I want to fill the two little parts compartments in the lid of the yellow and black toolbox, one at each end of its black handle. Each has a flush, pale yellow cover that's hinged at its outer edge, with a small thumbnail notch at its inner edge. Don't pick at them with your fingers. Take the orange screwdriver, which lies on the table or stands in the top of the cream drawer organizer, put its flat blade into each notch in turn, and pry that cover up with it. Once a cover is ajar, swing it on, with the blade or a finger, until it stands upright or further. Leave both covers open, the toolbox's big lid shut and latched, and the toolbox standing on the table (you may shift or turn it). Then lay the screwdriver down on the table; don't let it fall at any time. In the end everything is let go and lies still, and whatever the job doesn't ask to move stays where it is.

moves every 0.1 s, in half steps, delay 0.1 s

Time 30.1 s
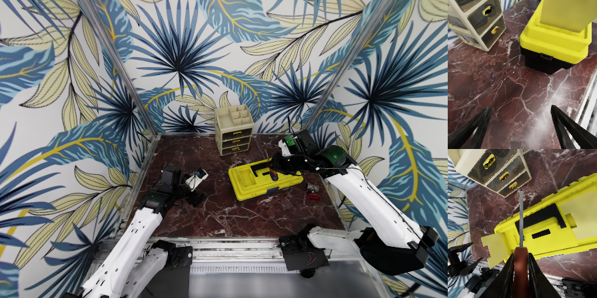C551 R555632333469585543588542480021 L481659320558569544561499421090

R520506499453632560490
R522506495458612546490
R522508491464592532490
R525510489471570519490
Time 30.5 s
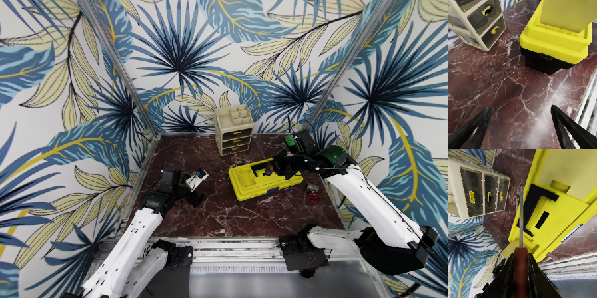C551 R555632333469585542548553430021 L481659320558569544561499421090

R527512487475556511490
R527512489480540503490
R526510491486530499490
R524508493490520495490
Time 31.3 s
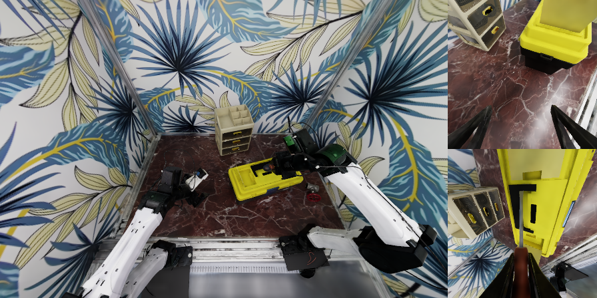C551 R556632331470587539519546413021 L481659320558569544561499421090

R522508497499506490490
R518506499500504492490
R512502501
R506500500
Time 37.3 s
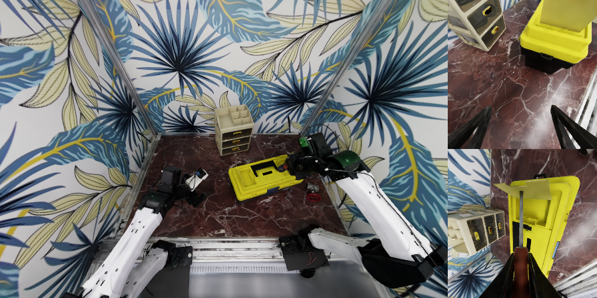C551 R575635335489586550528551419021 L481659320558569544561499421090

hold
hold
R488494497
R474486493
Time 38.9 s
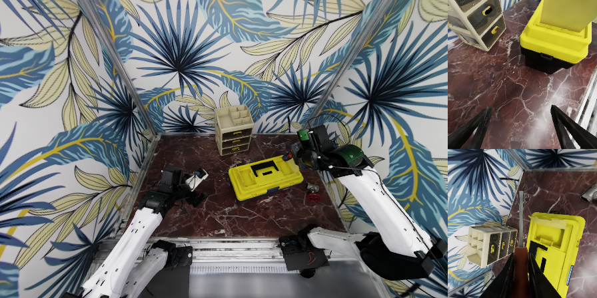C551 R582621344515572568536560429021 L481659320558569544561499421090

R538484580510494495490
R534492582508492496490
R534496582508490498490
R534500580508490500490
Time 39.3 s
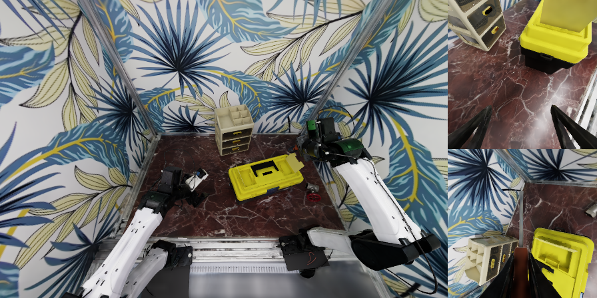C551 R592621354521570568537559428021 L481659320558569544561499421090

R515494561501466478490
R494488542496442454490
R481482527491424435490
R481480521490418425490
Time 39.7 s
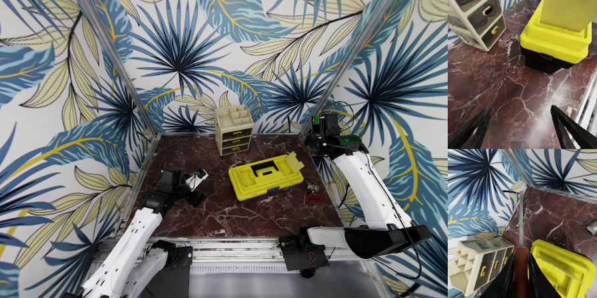C551 R599623361521570568553550432021 L481659320558569544561499421090

R483482517486414419490
R483482517486414417490
R483484517484412417490
R483484515484412415490
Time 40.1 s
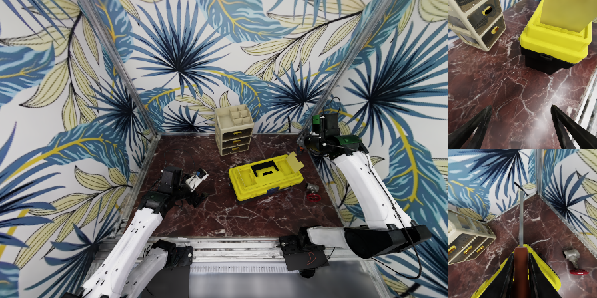C551 R599623361521570569589516457021 L481659320558569544561499421090

R504496536489434439490
R523510555496456464490
R536522572499474484490
R525516563502484494490
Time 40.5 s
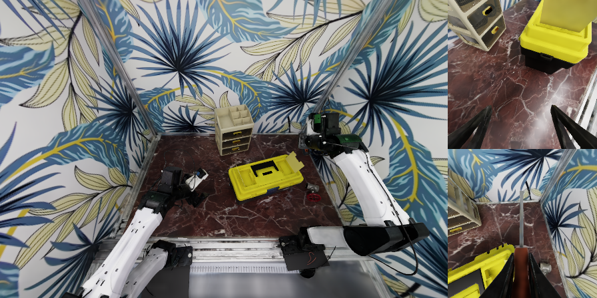C551 R602625364521570568598486484021 L481659320558569544561499421090

R517522561504484500490
R519526563506484502490
R530536570506486504490
R521534557504490504490
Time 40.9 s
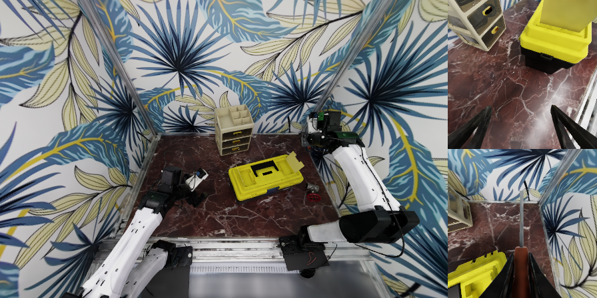C551 R609629371520571568598483489021 L481659320558569544561499421090

R515546555502488506490
R515550555502486508490
R525560561502486508490
R519552551500490508490
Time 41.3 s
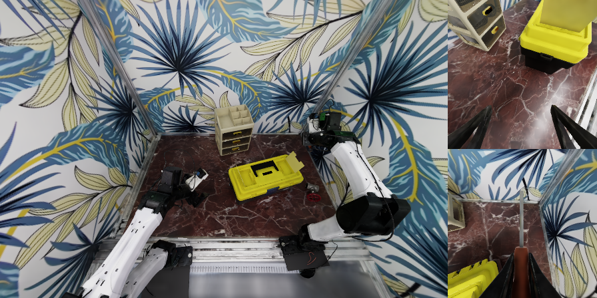C551 R615636377518572567598484491021 L481659320558569544561499421090

R514558547500488508490
R512558547501486510490
R517570549501486510490
R514560541502490508490
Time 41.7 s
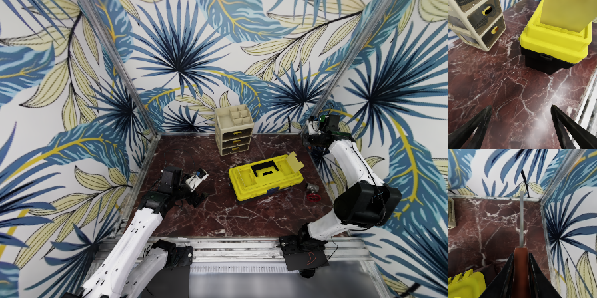C551 R620645381515575565599485494021 L481659320558569544561499421090

R508566538500488508490
R504566538501486510490
R510578543501486512490
R506566532499490510490
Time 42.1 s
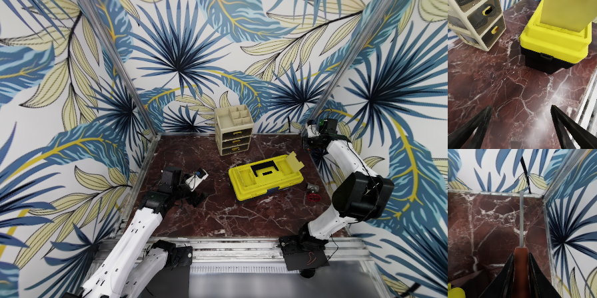C551 R625655385512577563599487497021 L481659320558569544561499421090

R502572530499488510490
R497572528501486510490
R500584530499486512490
R499572524499490512490
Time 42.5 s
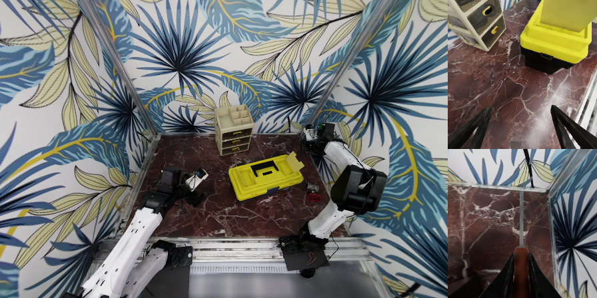C551 R627666387508579561599490500021 L481659320558569544561499421090

R495576520499488512490
R489578517499488512490
R491590518499486512490
R489576515499490512490
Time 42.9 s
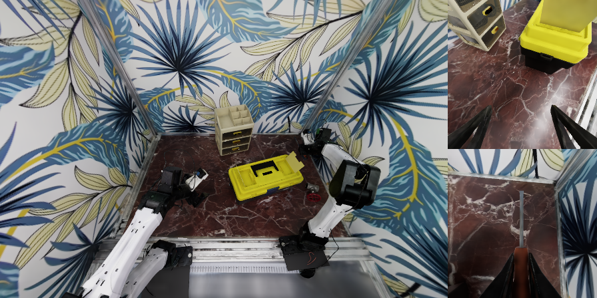C551 R629677388504581558600493504021 L481659320558569544561499421090

R487574511497490512490
R485562511499490510490
R485556511501490510490
R484556507499490510490
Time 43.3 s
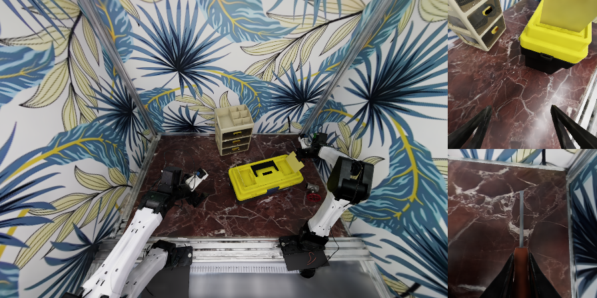C551 R629687389500583556600495506021 L481659320558569544561499421090

R484552505499492510490
R484546507501492510490
R484544505502494508490
R484538505502494508490
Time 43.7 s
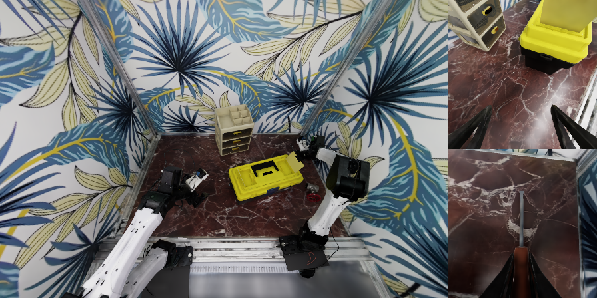C551 R629692389498584555600497508021 L481659320558569544561499421090

R484536505502496508490
R486534507502496508490
R484532505502496508490
R484534503502496508490
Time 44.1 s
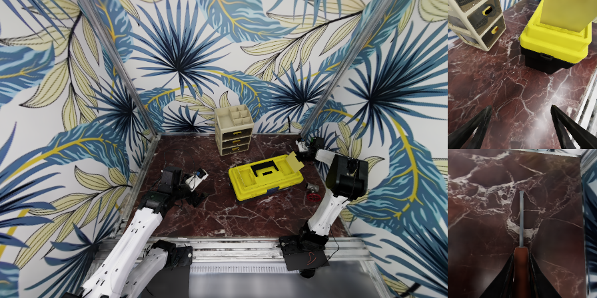C551 R629695389498583555600496509021 L481659320558569544561499421090

R484534503502496508490
R484534503502496508490
R484534505500496508490
R484528503499496510490
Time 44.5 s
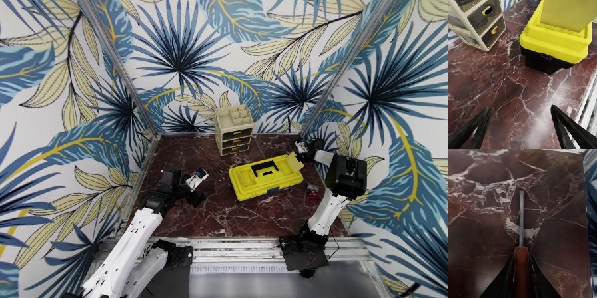C551 R629697389498583555600496509021 L481659320558569544561499421090

R484524503500496508490
R484520503502496508490
R484518505502496508490
R484518503502496508490
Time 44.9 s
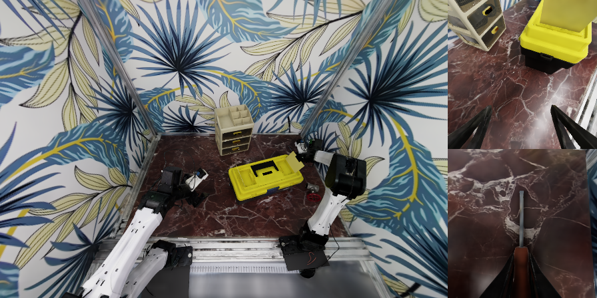C551 R629698389498583555600497509021 L481659320558569544561499421090

R486518501500496508490
R488514499500498506490
R490512497
R492512496
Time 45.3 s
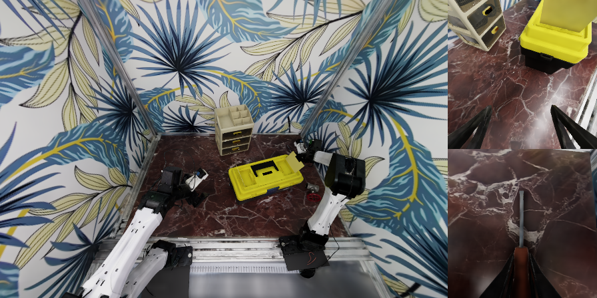C551 R628699390495582557599498511021 L481659320558569544561499421090

R494512494
R498512492494502502490
R498514492494502502490
R498506492494502502523
R498500492494502502523
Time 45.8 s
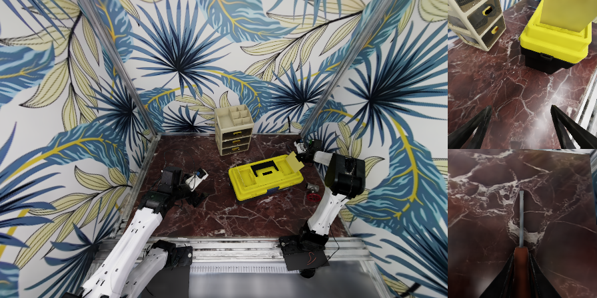C551 R628698390495582558599499511022 L481659320558569544561499421090

R500484492494500502526
R498464494496500500507
R497426490496498500511
R499388486498498500508
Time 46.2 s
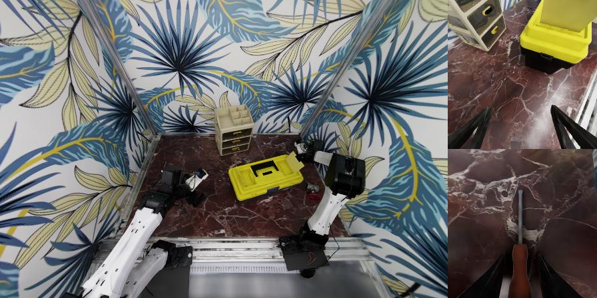C551 R628699389494583555600501510050 L481659320558569544561499421090

R501372486502500498505
R502360496510498495500
R504384506512498495500
R504414508510498495500
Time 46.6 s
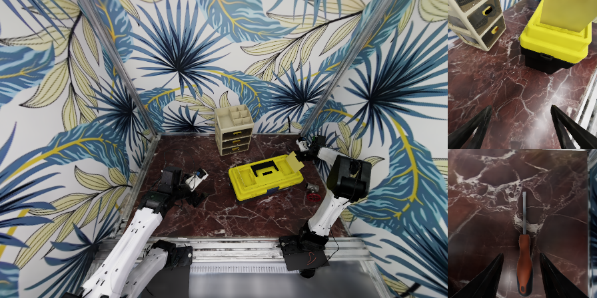C551 R627690386493585552600503510056 L481659320558569544561499421090

R506436506510498495500
R506442506510498495500
R507440512512498495500
R507440512512498495500
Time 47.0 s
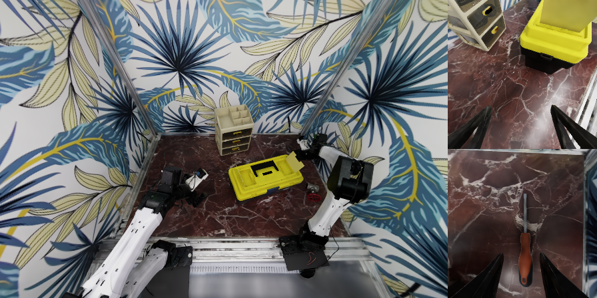C551 R627688385492586550599503510056 L481659320558569544561499421090

R507440514514498493500
R507450512512498495500
R506472508508500496500
R504496504
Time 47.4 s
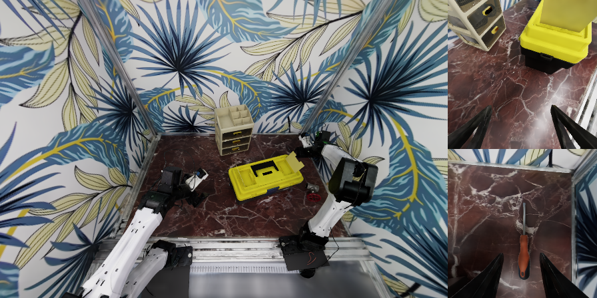C551 R627680387494583555599501511056 L481659320558569544561499421090

R500510500
R500510500
R500510500
R500510500
R500510500
R500510500
R500510500
R500510498
R500510498
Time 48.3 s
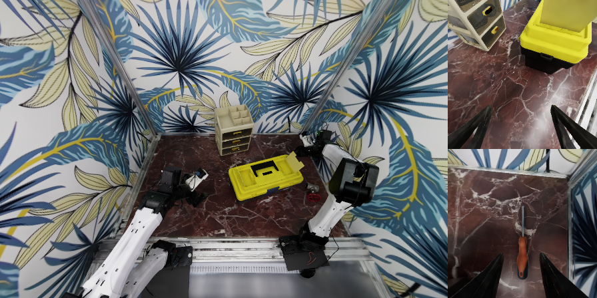C551 R628679388494582556599500511056 L481659320558569544561499421090

R498512498
R498512496
R498512496
R500510496
